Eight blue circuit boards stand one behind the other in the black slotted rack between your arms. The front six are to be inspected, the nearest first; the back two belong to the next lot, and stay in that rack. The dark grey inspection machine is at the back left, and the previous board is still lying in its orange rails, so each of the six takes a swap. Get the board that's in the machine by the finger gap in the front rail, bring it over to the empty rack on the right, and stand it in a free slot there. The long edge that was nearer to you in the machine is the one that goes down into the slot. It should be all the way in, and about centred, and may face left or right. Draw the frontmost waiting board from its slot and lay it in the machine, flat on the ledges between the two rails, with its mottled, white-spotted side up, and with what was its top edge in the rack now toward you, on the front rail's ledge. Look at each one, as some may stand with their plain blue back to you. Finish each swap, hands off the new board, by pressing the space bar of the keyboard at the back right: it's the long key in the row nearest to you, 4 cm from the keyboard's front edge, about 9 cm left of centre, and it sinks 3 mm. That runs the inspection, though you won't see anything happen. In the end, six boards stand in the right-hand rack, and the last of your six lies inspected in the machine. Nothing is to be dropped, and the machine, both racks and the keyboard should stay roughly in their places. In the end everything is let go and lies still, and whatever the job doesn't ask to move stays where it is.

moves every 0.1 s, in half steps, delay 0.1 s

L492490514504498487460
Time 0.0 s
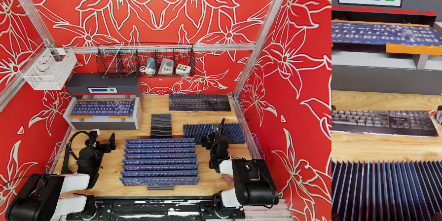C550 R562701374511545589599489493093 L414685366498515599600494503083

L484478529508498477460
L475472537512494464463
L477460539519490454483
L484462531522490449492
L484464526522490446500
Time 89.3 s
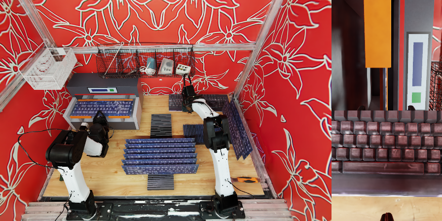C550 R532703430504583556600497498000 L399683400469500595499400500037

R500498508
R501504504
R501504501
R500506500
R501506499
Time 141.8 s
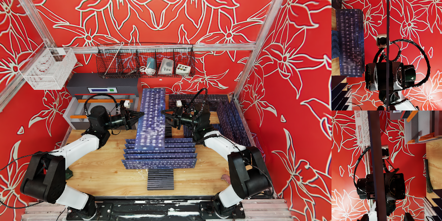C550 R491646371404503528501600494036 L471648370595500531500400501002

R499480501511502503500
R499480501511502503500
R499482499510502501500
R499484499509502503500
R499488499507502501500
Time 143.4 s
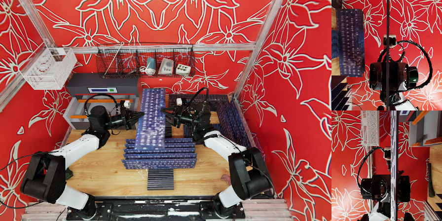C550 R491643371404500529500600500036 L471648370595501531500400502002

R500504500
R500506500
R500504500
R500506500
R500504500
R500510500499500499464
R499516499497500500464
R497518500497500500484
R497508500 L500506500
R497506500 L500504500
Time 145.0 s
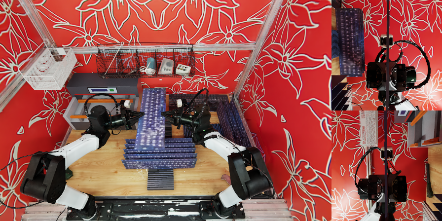C550 R491645371405500530500600500002 L471648370595501530500400501002

R499504501
hold
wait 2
L500500500501500499526
L500498500501500499526
L500500500500500500518
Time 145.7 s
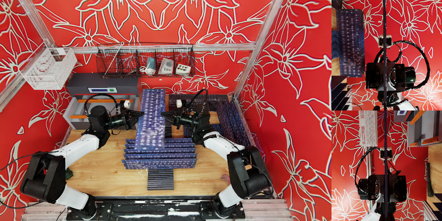C550 R491646371404501529500600498002 L471647370595500531500400500026

R501496501 L500506497
R503494500 L500508497
R503494500 L500508497
R503494500 L484508493499504501500
R503494500 L467506488499508501500
R517498494501496499498 L447520483500510508500
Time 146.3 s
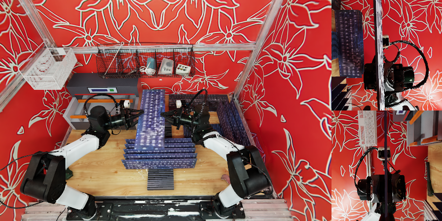C550 R491646371404501529500600498002 L470649370595500531500400501027

R532502489503492497498 L433530480505512515500
R555516492498494487498 L453526468515518522500
R573526496495498479498 L477518458526524528500
R555520492498498482498 L496504460524524521500
R546508489500496480498 L506494459530524521500
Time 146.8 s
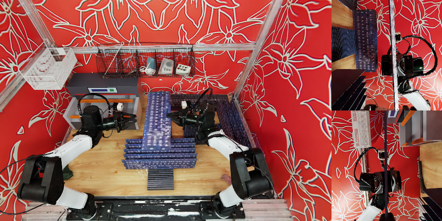C550 R501651372405509531507600493002 L461655368596511526512401497027

R542496491504496479498 L512492456533526523500
R547484492505496474498 L520494450537528528500
R554476490509496473498 L524494446540532530500
R552482486506496470498 L531500439540534533500
R551492482502494469498 L530506440540532533500
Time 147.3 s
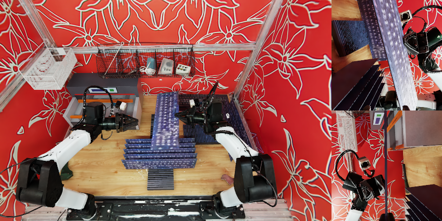C550 R509651374408523532522597494002 L465656362596523515526407475027

R553498479499494466498 L529508441539532535500
R558502480499494463498 L527512443537532536500
R563510483496494460498 L526510447537532536500
R566522483492494456498 L526514450535532536500
R573524484489494454498 L524520451532532536500
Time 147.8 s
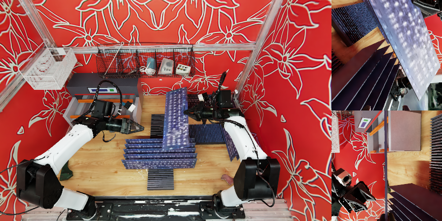C550 R520648375416542534544590498002 L472656353591540504537423448027

R580520483489494451498 L523522456530532538500
R586514486490494449498 L522520457530532538500
R589514485489494448498 L519518460530532538500
R589516488489492448498 L516516460529532536500
R587520490488492446498 L513518463528532538500
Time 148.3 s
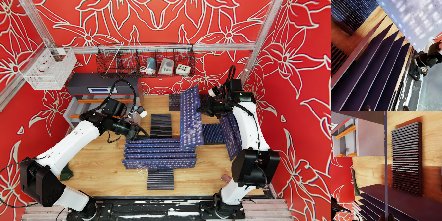C550 R537648378434566535571571498002 L479659345580560497539444427027

R588524493489492448498 L511518463528534538500
R586526494489494448498 L511518463528534538500
R586530500492496448498 L509518464528534538500
R586532505493496446498 L508518466528534538500
R584538508496498446498 L505518469528532538500
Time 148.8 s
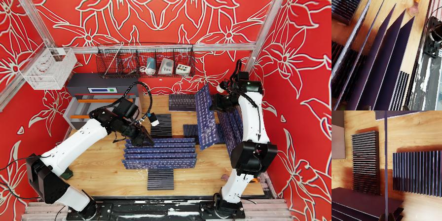C550 R552652381460585535590543500002 L484662338564576494531467411027

R582542512496500446498 L504520470528532538500
R580548515497500445498 L502522472526532539500
R577556521497500445498 L502522474526532539500
R566568524498500451498 L504522482528532538500
R557570527499500455498 L505522486529532536500
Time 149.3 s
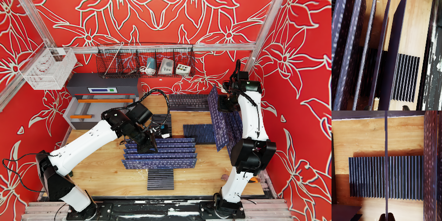C550 R567663385492593535600509499002 L488666332543590498514491401027

R537548522501498467498 L501514493522524526500
R523538514502496480498 L501520493513518518500
R514534505501496490498 L501524493509512511500
R510540496497498494498 L507528490504510507500
R507524493 L508528489502510507500
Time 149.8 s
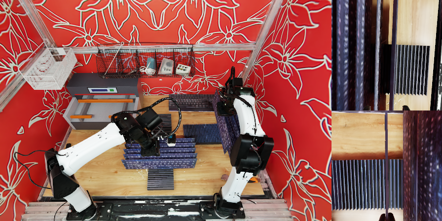C550 R570674386500595532600500500002 L490670330535594503505501400027

R508512494 L504526490499508504500
R510506493 L500526494499504504500
R508508489500500497498 L494528494497504506500
R507504487 L494524494496504504500
R507500487500500500498 L496520493
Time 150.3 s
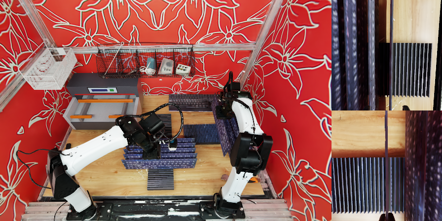C550 R571678386500595532600499501002 L490674330533594502504501400027

R505500486 L494520492
R507500484 L496518490
R508496486 L497508492
R507490487 L498500493
R507486490 L497498494
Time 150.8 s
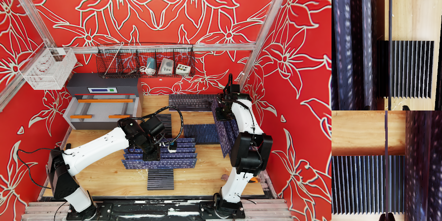C550 R571681386500595531600499501002 L489678330532595501503500400027

R505486489 L497496494
R505486489 L496496493
R503488489 L497496492
R501494490 L497496492
R500502492 L497496492
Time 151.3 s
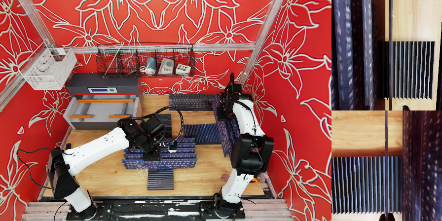C550 R572678385501594533600499501002 L489678330532595502502501400027

R498506493 L496496493
R500506494 L496496493
R499504496 L497496494
L500496494
L500496497
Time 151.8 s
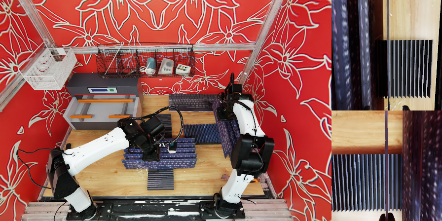C550 R572679384501595532600499501002 L489678329532595500502500400027

hold
hold
hold
hold
R500510506 L504508501500498503490
R500518508 L507516504499496504490
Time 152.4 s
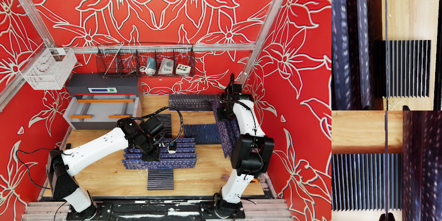C550 R572679384501595531600499501002 L489678328532595500502499400020

R500526508 L506526506499496504494
R500530511 L506534506
R502528513 L504542504
R502522516 L506544506
R503514517 L509532508
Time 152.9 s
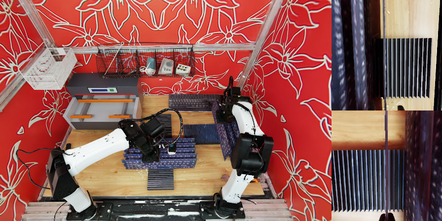C550 R572684383500596529600499501002 L488682328531595499502498400017

R502512516 L509528508
R502512516 L509524508
R502514513 L506528506500496503500
R502510513 L506522506
R500514511 L507516507
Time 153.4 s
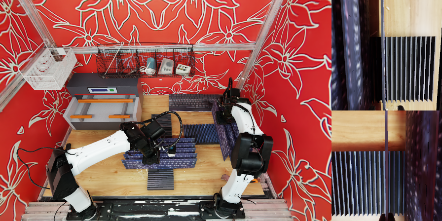C550 R572686384501595530600499501002 L488685328531595499502498400017

R502516510 L506516506
R502514510 L506516506
R502510510 L506516506
R500510511 L504514504
R502512510 L501514504
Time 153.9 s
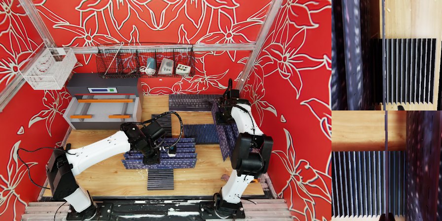C550 R572687383501595531600499501002 L489685328531595499502498400017

R502512510 L499512504
R502512510 L499506504
R500512511
R500512511
R502512510
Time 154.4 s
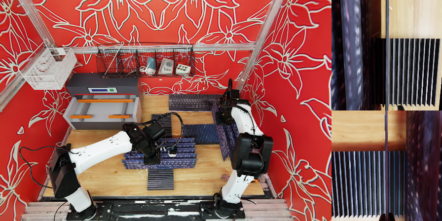C550 R572687383501595531600499501002 L489687328530596499503498400017

R500512511
R500512511501500499514 L500498500500500500482
R502512510501500499514 L500498500501500499482
R500496500494500500511 L500498497
R497480483487500502500
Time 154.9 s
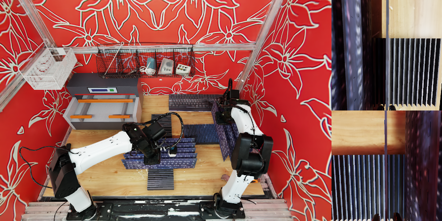C550 R572687385501594533600499501015 L489687328530596500503499400002

R497456480486500500500 L496490493500500503500
R497436480489502500500 L490482490
R489436506497504500500 L487468488497500506498
R479448527504508499500 L483454486496500507498
R474462542507510498500 L484446485494500506498
